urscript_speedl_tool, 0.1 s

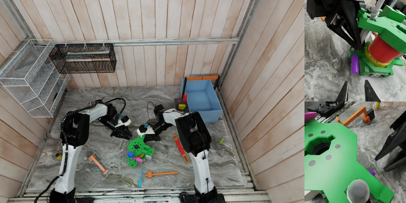R -78 842 409, -77 52 -36, -43 -1 90, 12. L -156 854 442, 80 40 -45, -35 -30 -89, 24. Camera 903, -2 78 63, 100 3 0

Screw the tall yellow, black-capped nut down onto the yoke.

speedl(in_tool([-0.006, -0.021, 0.011, 0.07, 0.01, 0.17]), a=5) # right
rq_move(255) # right
speedl(in_tool([-0.007, 0.000, -0.003, 0.00, 0.00, 0.00]), a=5) # left
rq_move(188) # left
